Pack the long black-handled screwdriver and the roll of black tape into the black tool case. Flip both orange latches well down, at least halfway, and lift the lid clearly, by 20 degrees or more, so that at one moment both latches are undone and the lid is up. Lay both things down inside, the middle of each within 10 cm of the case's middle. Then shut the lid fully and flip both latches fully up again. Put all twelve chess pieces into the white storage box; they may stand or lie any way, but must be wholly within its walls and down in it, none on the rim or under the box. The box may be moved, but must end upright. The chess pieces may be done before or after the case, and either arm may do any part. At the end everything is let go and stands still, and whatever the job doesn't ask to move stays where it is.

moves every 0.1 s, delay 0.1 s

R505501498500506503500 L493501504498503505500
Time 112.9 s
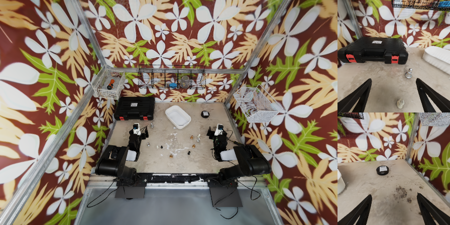C551 R597691370522522595597497478092 L439697366503521598600490499093

R511502495500512506500 L487502508495507510500
R518504492500519509500 L481502512493510516500
R521504491499523510500 L481498516493514519500
R523502491500526511500 L484500516493517521500
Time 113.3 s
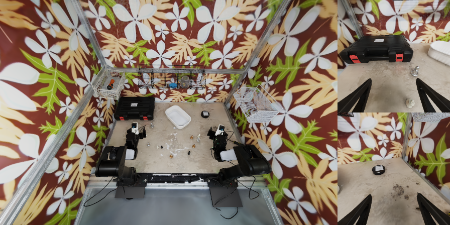C551 R601693367533526591594502466092 L432697369504527596600501496093

R524500491501528512500 L486504514491519521500
R525501490501529512500 L487506513490520522460
R526503487500529512500 L486508513489520522460
R526504486500529512460 L485511512488519522460
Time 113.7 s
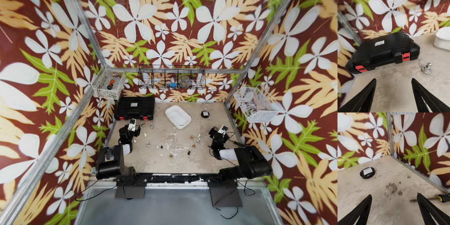C551 R608694364551530580581512443092 L424695375510535593596521481054

R525504485500529512460 L484513511488519521477
R524505485499529511477 L484513511488518521486
R524506483499529511500 L483512510488518521500
R525506482498529511500 L482511510488518521500
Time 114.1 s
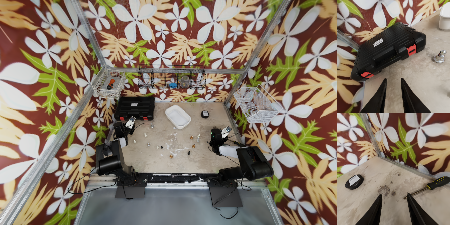C551 R614695362566537566562522425051 L417696381515547587586537465031

R526508479497529511500 L480510509488518521500
R526510478496530510500 L480511509488518520500
R525512476495530510500 L480512508488517520500
R524512475494529510500 L480513507488517520500
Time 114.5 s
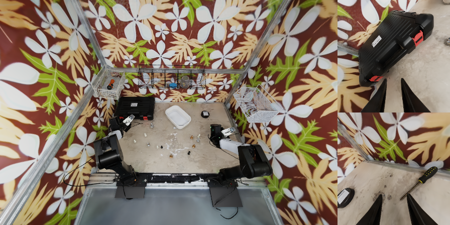C551 R621697359575546547537530412051 L409696387515559580570550450031

R525510474495529509500 L480512507488517520500
R524508474495528509500 L478511507488516520500
R522508474495528509500 L475511507488516520500
R520508475494527510500 L474512506487515521500
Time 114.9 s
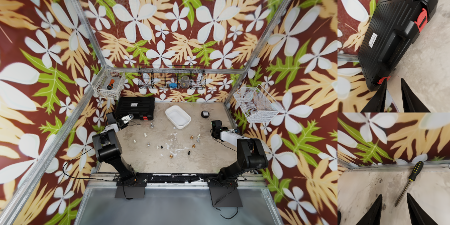C551 R628700354580555526508533406051 L403697392513568572550558436031

R518508475494526511500 L473512506487514521500
R517508474494525511500 L475512504487514520500
R514507475494523510500 L477512503488512517500
R510505478493519509500 L481511500489510514500
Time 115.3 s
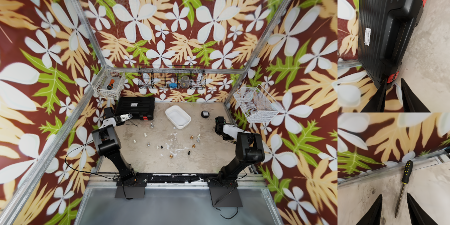C551 R634702350577564506480532407051 L397698397507577564528560425031

R507504480493516507500 L484511498491508511500
R506503481493513506500 L486509498492507509500
R505502482493511505500 L487508499493506508500
R505501483493510505500 L487506500494505507500
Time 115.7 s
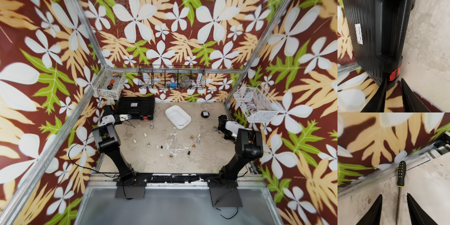C551 R636704347572569495465530411051 L393699399503581559515558420031

R503500486493507504500 L491506499495503504500
R503500487494507503500 L491506499495503504500
R503500487493507503500 L490506500495503504500
R504500487493507503500 L490505501495503504500
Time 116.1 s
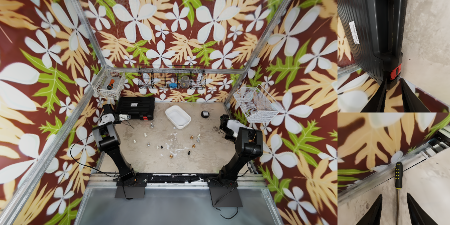C551 R637705346569572490458528414051 L392700400500583556509556418031

R503499488493505502500 L492505499496502503500
R501498488493503502500 L494505497497501501500
R499498489493502501500 L496505497
R500497490494501501500 L496504497
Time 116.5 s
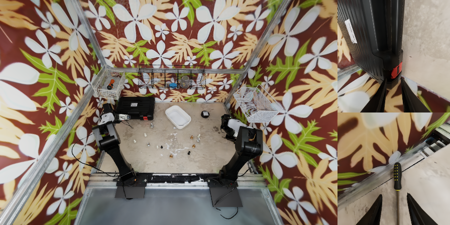C551 R637705345567573487454527416051 L391700400499583555505555417031

R500497490494501500500 L497504497
R500497490493501500500 L496504497
R500497491494501500500 L497504498
R501498493495500500500 L499503499
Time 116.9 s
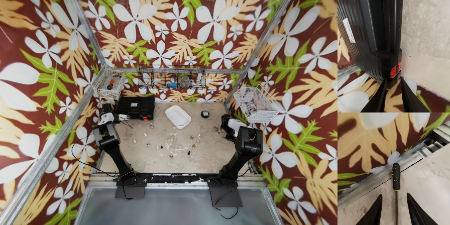C551 R637705344566573484453524415051 L390701400499584554506554416031

R501499494496500500500 L500501500
R501499497
hold
hold
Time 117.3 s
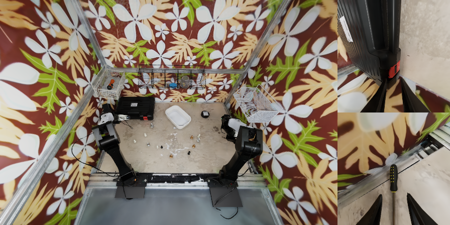C551 R637704343566573482453521415051 L390701400499584554506554416031

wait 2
R508507499501500499500 L499503502
R515514497501501499500 L497505504
R522523495 L497507506
R525529493500501499500 L498506507
